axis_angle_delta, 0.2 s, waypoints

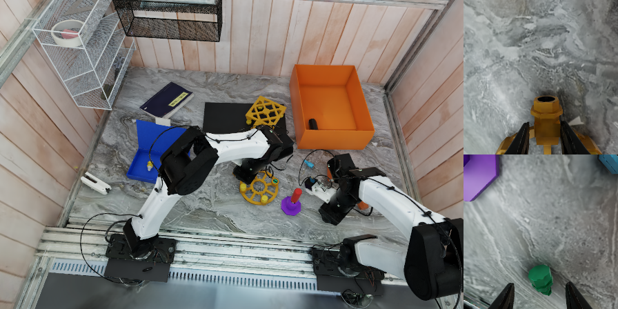R 145 -264 29, 0 2 -100, 75 -66 -1, 48. L 265 24 33, 16 31 -94, 88 -48 -1, 27. Camera -186 33 894, 52 3 -85, 7 -100 1

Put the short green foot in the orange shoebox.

right position: 0.6 0.5 -0.9; rotation: 0.50 -0.65 0.57 1.9; gripper: 4.8
left position: 0.3 -0.4 -1.0; rotation: -0.98 -0.14 -0.11 0.7; gripper: 2.7
